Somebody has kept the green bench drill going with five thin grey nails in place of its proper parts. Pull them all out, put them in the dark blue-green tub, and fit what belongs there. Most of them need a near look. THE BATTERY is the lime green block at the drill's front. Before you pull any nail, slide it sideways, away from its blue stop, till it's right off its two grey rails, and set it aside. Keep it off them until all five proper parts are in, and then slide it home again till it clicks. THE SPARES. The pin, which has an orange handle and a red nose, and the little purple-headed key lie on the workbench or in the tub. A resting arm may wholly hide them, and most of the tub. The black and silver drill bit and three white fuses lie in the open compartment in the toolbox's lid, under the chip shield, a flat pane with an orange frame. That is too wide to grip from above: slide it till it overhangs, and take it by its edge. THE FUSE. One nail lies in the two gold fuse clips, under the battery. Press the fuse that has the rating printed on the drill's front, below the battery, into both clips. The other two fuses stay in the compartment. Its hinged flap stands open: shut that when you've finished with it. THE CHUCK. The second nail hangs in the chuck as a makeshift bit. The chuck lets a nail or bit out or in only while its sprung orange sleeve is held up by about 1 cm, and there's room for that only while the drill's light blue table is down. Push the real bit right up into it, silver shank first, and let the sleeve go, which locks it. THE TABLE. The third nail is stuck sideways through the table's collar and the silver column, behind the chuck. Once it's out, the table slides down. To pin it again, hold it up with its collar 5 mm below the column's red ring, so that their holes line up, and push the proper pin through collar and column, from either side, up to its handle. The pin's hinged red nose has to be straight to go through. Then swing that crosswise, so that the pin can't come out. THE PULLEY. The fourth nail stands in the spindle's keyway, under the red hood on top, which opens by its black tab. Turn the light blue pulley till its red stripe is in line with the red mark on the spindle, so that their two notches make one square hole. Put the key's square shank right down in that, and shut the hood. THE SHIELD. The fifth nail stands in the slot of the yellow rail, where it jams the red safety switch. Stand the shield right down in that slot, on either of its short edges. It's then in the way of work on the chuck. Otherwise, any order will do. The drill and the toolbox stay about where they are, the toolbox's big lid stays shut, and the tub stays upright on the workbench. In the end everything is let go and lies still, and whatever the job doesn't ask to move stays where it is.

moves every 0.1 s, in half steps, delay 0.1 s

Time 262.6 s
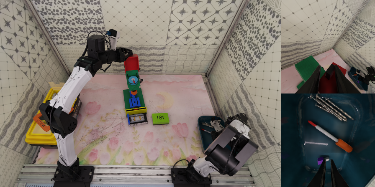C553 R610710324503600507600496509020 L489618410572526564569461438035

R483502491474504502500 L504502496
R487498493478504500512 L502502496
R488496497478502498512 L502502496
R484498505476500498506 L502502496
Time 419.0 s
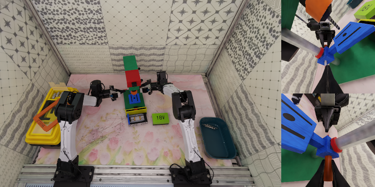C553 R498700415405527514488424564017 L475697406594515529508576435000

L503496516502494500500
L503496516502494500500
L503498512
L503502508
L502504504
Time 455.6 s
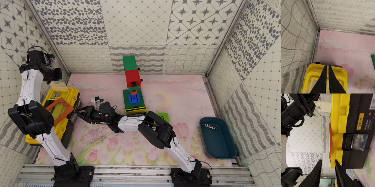C553 R416671348401502517502600499033 L379660405494580560599499511006

R482516503500506500500 L500490498
R488514503500506500500 L502492496
R492512503500508500500 L502494496
R494510502500506500500 L502494496
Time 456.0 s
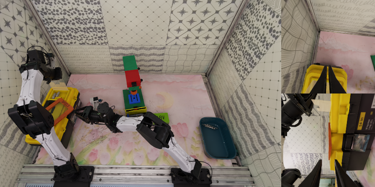C553 R414671348402502517502600499033 L379660406494579561599499511006

R494508502500506500500 L502494494
R494508500 L502494494
R496504500 L502496496
L500500496
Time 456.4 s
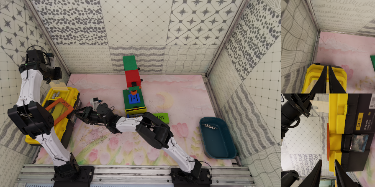C553 R413673348402503519503600499033 L379658406494578562599499511006

R500496502 L500506498
R500494502 L500508498
R500494502 L500508498
R500494500 L500508498
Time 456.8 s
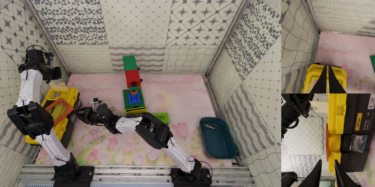C553 R413673348402503520503600499033 L379658405494579562599499511006

R502496500 L500504500
hold
hold
hold
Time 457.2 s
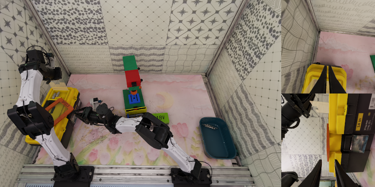C553 R413673348402502520502600499033 L380659405494579561599499511006

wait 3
R490502503
R478502505
R468500506
R464508506
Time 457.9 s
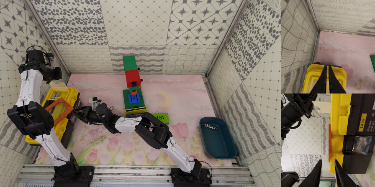C553 R411670349402499520500600500033 L380659405494579561599499511006

R464516502
R466520500498500494500
R474522498498502494500
R478522500495502492500
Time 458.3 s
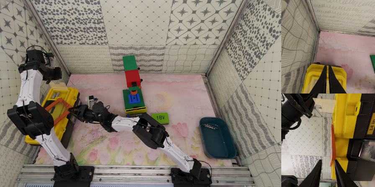C553 R407670350402498520498600501033 L380658405494579561599499511006

R478520500497502492500
R482514499498500494500
R482514501498502494500
R482518501498502494500
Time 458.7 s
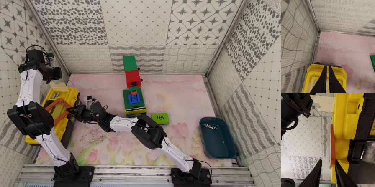C553 R404670350402499520499600501033 L380658405494579561599499511006

R480518501498502494500
R480520499498500494500
R484520499497500492500
R490518499497500492500
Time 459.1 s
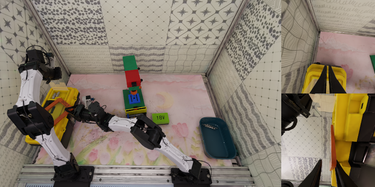C553 R402670351402498520498600501033 L380658405494579561599499511006

R492518497498500494500
R494516496498500494500
R494514496
R494514496
